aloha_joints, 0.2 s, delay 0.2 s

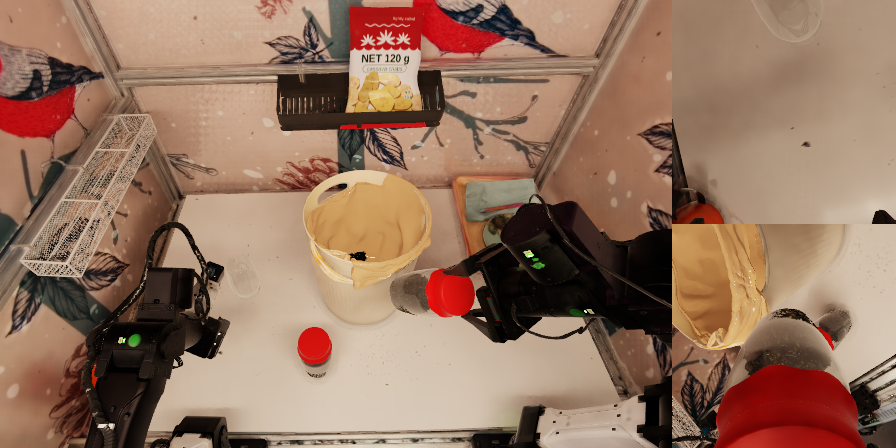R joints 60 72 113 -92 9 115, 144 -122 397, 44 45 -77, -71 -36 -61, 63. L joints -2 45 56 -69 -5 21, 192 316 218, 52 9 -85, -30 -91 -28, 70. Camera -125 50 876, 64 1 -77, -1 -100 -2
[-0.032, 0.786, 0.977, -1.197, -0.096, 0.373, 0.74, 1.040, 1.253, 1.975, -1.608, 0.156, 2.010, 0.67]

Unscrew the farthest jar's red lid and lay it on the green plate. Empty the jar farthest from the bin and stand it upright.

[-0.430, 0.776, 1.045, -1.173, -0.304, -0.045, 0.82, 0.915, 1.223, 1.988, -1.391, 0.141, 1.927, 0.56]
